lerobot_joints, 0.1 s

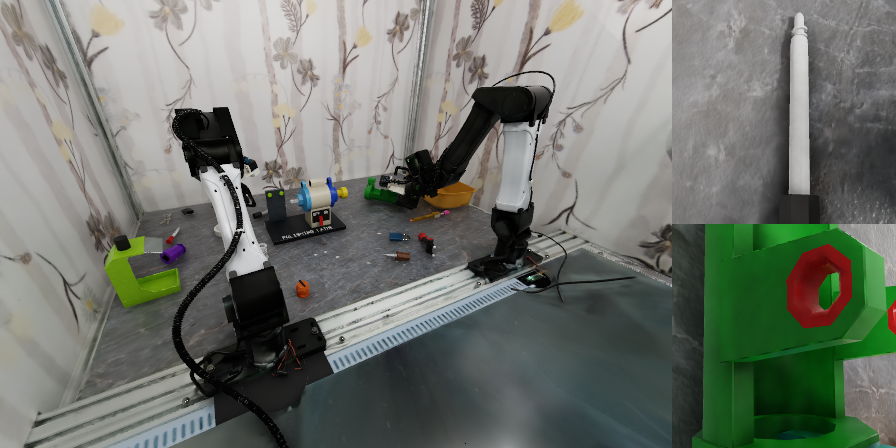R joints 10 100 34 30 16 -50, 410 -280 37, 81 -15 -57, 41 -56 72, 56. L joints 4 137 114 -48 40 62, 533 241 62, 28 -60 -75, -91 -41 -2, 36. Camera -328 326 430, 80 -37 -48, -42 -91 0
{"right_j1.pos": 9.8, "right_j2.pos": 100.1, "right_j3.pos": 33.6, "right_j4.pos": 30.2, "right_j5.pos": 16.4, "right_j6.pos": -49.7, "right_grip.pos": 59, "left_j1.pos": 4.5, "left_j2.pos": 136.7, "left_j3.pos": 113.5, "left_j4.pos": -47.8, "left_j5.pos": 39.6, "left_j6.pos": 62.3, "left_grip.pos": 38}

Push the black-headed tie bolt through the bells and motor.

{"right_j1.pos": 9.8, "right_j2.pos": 100.1, "right_j3.pos": 33.6, "right_j4.pos": 30.2, "right_j5.pos": 16.4, "right_j6.pos": -49.7, "right_grip.pos": 16, "left_j1.pos": 4.4, "left_j2.pos": 136.7, "left_j3.pos": 113.3, "left_j4.pos": -48.5, "left_j5.pos": 40.5, "left_j6.pos": 62.3, "left_grip.pos": 38}
